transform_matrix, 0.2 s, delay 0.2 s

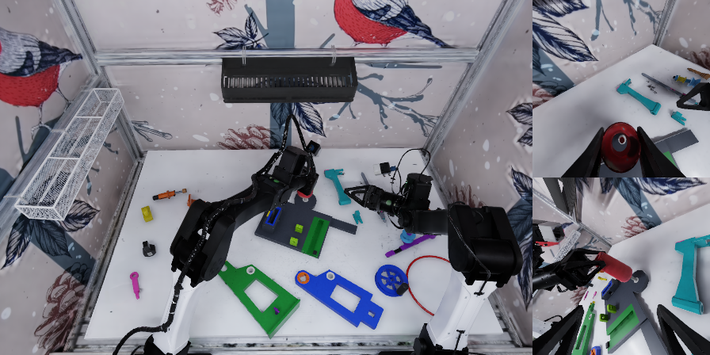R 445 -195 128, 49 85 -20, 46 -45 -77, 93. L 505 -68 153, 67 -51 -54, -62 -78 -4, 41. Camera -126 71 876, 65 0 -76, -1 -100 0
right matrix: 0.739 0.458 0.495 0.445 -0.286 -0.452 0.845 -0.195 0.610 -0.766 -0.203 0.128; gripper: 0.093
left matrix: 0.396 -0.624 0.674 0.505 -0.364 -0.780 -0.509 -0.068 0.843 -0.043 -0.536 0.153; gripper: 0.041

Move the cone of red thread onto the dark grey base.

left matrix: 0.393 -0.621 0.678 0.506 -0.357 -0.783 -0.510 -0.067 0.847 -0.042 -0.529 0.125; gripper: 0.034
